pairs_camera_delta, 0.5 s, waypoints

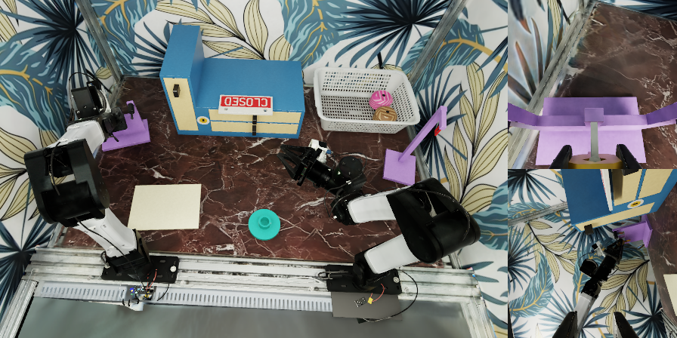R 80 -46 802, -82 -52 23, -21 65 73, 26. L -444 -158 926, -20 -27 94, 96 -25 14, 32. Camera 848, 2 -52 -86

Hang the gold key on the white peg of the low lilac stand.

R: position x=+0 y=+0 z=+0 grip=-1 | L: position x=-3 y=-3 z=+7 rotation rx=-1.0 ry=+0.2 rz=-0.5 grip=-31
